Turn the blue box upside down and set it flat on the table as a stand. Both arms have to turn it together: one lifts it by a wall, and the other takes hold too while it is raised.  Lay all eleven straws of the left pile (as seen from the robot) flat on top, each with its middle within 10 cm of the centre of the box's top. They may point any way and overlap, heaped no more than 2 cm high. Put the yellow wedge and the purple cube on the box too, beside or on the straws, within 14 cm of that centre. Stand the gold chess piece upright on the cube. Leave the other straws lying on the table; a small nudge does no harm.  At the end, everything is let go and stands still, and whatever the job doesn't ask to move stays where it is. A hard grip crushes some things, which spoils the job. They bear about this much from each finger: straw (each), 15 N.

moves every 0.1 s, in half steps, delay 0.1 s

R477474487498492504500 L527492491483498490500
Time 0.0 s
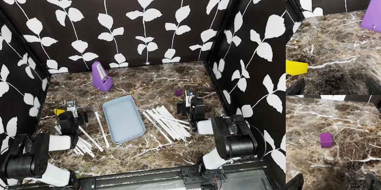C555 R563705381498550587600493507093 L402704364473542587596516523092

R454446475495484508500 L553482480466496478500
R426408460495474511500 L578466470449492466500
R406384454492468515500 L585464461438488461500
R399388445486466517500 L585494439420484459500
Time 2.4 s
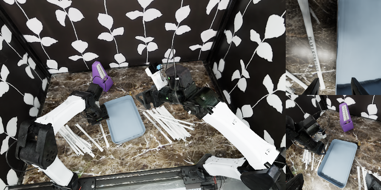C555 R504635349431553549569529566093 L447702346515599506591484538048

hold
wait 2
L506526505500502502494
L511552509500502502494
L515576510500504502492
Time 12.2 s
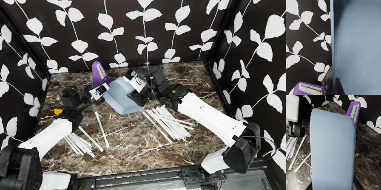C555 R487650359432557546556500583041 L458657377563513577557560443002

R501472508531486491490 L495458510533486492533
R501472506521492496490 L497466512523492496522
R499472508516498502490 L495496513508492499500
R501470508514500503490 L495508513502492500500
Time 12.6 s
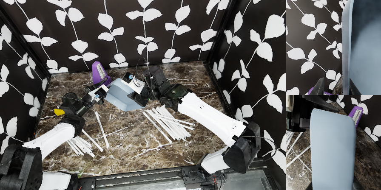C555 R487649360431556546547486587041 L457651375559494581563565458033

R501472506512500503490 L495512513500492500500
R501474506510500503490 L475516487498494500500
R502476504510502503490 L458520459496494500500
R499484488523498496490 L435530431481482492500
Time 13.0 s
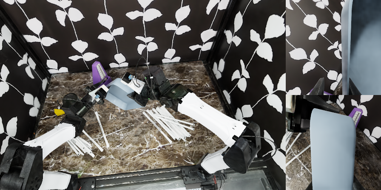C555 R487649360431555547545483587041 L456652375557493582565565461033

R497494472536496488490 L419522415472470483500
R497504457546492481490 L419530427457460473500
R495510453553492478490 L421554449441452469500
R498510460559494478490 L423584466427446466500
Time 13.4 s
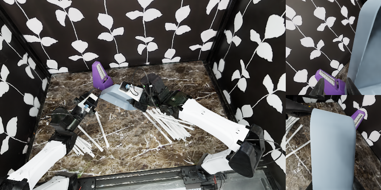C555 R486652353432555550538468587041 L445650362545493589575557467033

R499510468563496479490 L423606468419444465500
R501510470563498479490 L424608462417442465505
R501508472565498479490 L422600457419442465505
R501510472564498481490 L425586454423440464507
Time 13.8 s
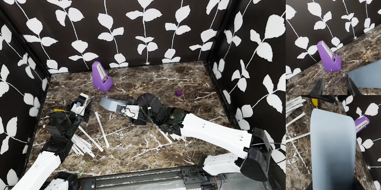C555 R485658344435552555525445580041 L435658357524513596590536473035

R501512472564498481490 L427576448425440464505
R501520474564500483490 L432578442427440464507
R499526474566500483490 L436578437427440464505
R499538472566500485490 L441580435427440464507
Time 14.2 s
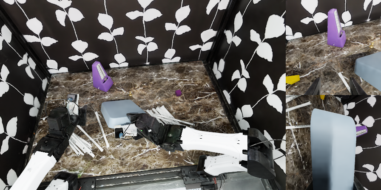C555 R484667335436545562507423563041 L426667351502541591599512493044

R499546472564500485490 L441580431427440464505
R496562477558502488490 L443576427427440464508
R498572484551504491490 L450572424429440464505
R500562498538508500490 L458570423429442464509
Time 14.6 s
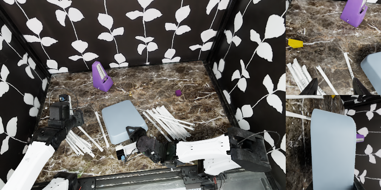C555 R483683325435534568488407535041 L417678344487571569597495524054

R501544508527510511490 L466566422430442462507
R500508514516512516490 L472564421430444460513
R505494511511510513490 L477560419432444460509
R507486507505508511490 L481558415432444460512
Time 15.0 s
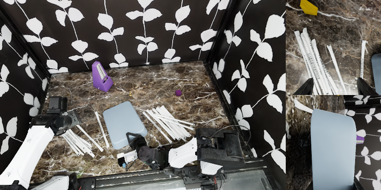C555 R482693325436527572486404524041 L410687337483590540583491554068

R507488507503508508490 L485558416432444458508
R510496505503508506490 L494566425442456464510
R510498505502508504490 L503572434453466471506
R510502505502506502490 L512548447468482478500
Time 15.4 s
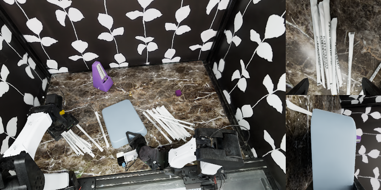C555 R482691325435523573490403522041 L406697330492599511564496577082

R506504503 L515528455477490485500
R504504502 L514510465485494490500
R502504500 L511504469487496493500
L512504467485498492500
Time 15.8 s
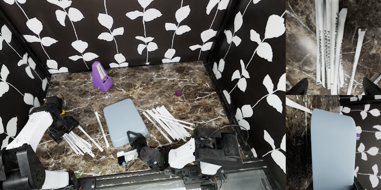C555 R483691326437522574491403521041 L406701328496600506560498580083

L512504465485500492500
L510504467485500492500
L507504469487500495500
L505502476488500497500
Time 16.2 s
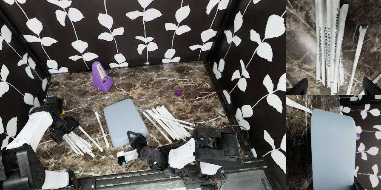C555 R483691326437522575491403521041 L407701326498600503559498581083

L504502484492500499500
L501500492
hold
hold
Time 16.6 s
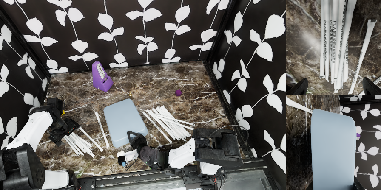C555 R483691326437522575491403521041 L408702324499600499559501581083

hold
hold
L500500504
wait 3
L500498504
hold
R500518498500506500490
R502534498500512500490 L498498504
R502544500500512500490
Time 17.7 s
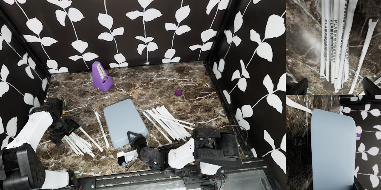C555 R483693325437523574490403522041 L408702324499600499559502581083

R505538507500512504490
R507524511500510502490
R507518509500506498490
R509514509499506494520
